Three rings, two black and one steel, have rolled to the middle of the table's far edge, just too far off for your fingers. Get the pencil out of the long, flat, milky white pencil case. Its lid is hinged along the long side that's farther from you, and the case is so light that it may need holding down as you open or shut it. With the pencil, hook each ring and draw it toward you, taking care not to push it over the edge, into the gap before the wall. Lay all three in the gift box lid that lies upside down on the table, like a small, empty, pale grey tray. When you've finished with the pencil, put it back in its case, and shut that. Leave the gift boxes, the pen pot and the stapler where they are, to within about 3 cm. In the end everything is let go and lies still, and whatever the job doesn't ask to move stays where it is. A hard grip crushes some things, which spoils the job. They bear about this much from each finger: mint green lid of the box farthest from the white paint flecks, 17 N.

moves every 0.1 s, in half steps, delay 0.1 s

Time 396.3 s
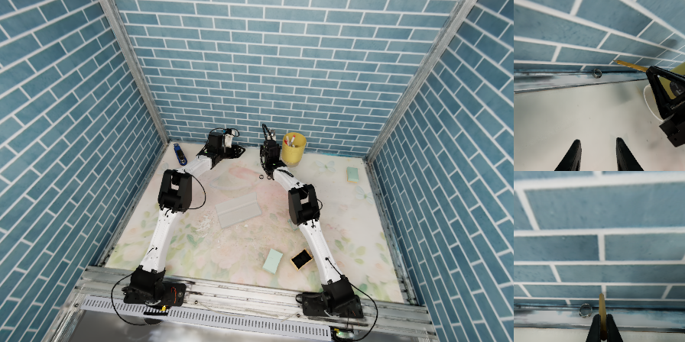C551 R519695459502516599600501498006 L483700442563546562576450459030

R479492488492494497496
R487476491496496498496
R487472489496496498496
R483470487494496496496
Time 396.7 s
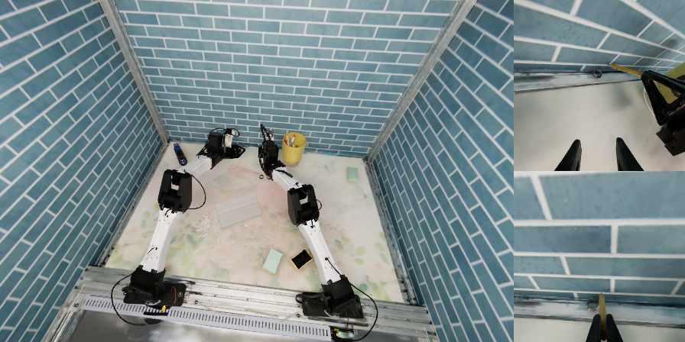C551 R516696458499518598600501501006 L483700442563546562576450459030

R479476486494496496496
R475486484492496495496
R477492486492496495496
R479494486492496495496
